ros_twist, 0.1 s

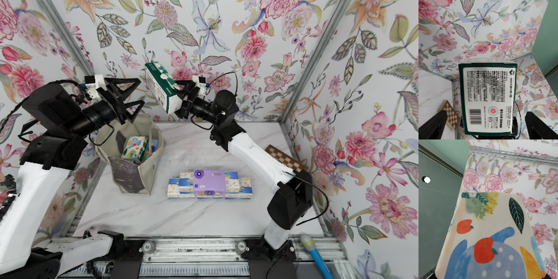R 371 66 508, 30 90 33, 26 26 -93, 77. L 343 150 522, 76 -65 3, -26 -25 93, 94. Camera -59 -61 793, 64 0 -77, 0 -100 0

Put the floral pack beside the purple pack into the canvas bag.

right_twist: {linear: {x: 0.002, y: 0.003, z: -0.007}, angular: {x: 0.00, y: 0.00, z: 0.00}}
right_gripper: {position: 0.070}
left_twist: {linear: {x: 0.000, y: 0.000, z: 0.000}, angular: {x: 0.00, y: 0.00, z: 0.00}}
left_gripper: {position: 0.095}
